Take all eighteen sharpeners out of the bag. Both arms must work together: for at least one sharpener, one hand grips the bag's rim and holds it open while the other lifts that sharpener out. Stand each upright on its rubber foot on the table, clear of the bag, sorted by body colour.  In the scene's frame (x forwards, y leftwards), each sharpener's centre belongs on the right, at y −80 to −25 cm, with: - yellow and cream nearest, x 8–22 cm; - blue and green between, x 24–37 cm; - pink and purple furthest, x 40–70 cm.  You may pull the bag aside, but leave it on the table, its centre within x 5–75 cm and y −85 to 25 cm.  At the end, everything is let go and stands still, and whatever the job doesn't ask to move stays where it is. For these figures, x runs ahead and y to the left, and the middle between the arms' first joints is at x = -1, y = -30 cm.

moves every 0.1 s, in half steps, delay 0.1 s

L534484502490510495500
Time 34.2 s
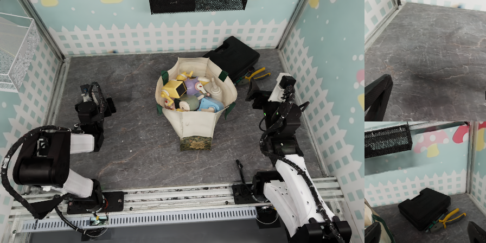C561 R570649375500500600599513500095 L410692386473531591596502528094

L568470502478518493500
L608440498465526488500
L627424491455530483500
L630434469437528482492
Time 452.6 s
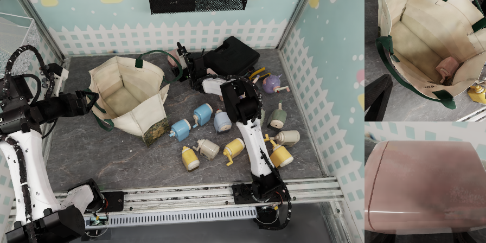C561 R494708444450546574583500556061 L424644354542555572589462477094

R505572486477500483490
R503576484481498487490
R501556486486498491490
R499530490492498496490
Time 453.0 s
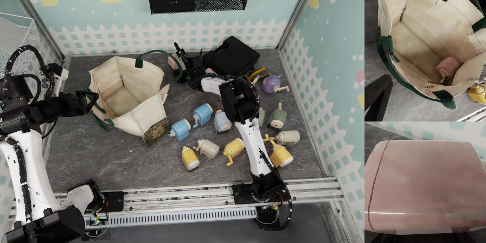C561 R495715444454555570583500555061 L424644354542555572589462477094

R496516492494498496490
R496516492494498496490
R496516492494498496522
R496516492494498496522
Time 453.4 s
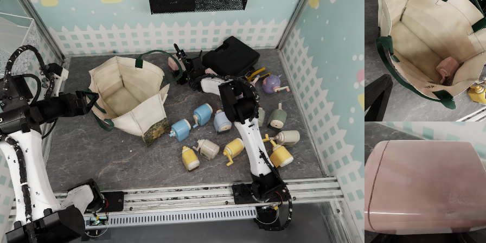C561 R495716443454556569583499555061 L424644354542555572589462477094

R496516492494498498519
R498518492494500498500
R500520492494500498500
R502518494494500498500
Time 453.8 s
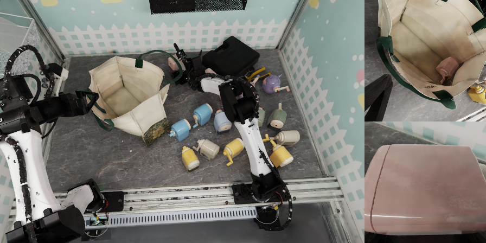C561 R495716444454556569583499555081 L424644354542555572589462477094

R509492484
R513472475
R510430461
R507390450
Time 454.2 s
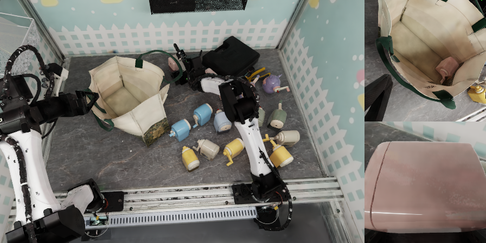C561 R496716442455557568583499556081 L424644354542555572589462477094

R502392464
R495402482506500502500
R495436488506500502500
R499466490
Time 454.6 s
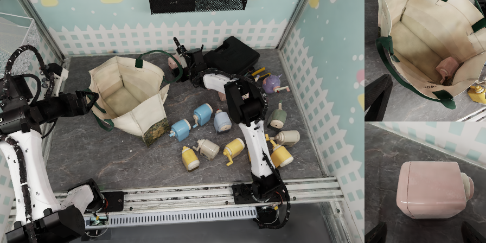C561 R496706439456559567583499556081 L424644354542555572589462477094

R498468492
R498464494
R498462494506500504500
R496464496506500504500
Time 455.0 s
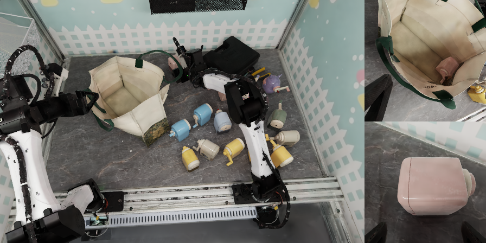C561 R497706438456561566583499555081 L424644354542555572589462477094

R496470500504500504500
R498484502
hold
hold
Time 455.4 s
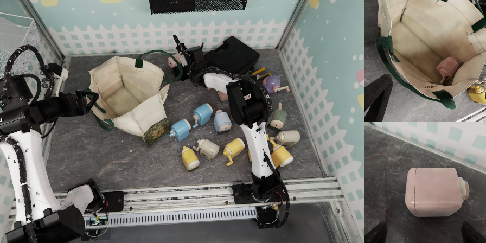C561 R496702437455559568583499555081 L424644354542555572589462477094

hold
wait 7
R543474486502498496500 L500502498490492499500
R586446469502494492500 L500504498482482501500
R617428448503484480500 L496508494470468502489
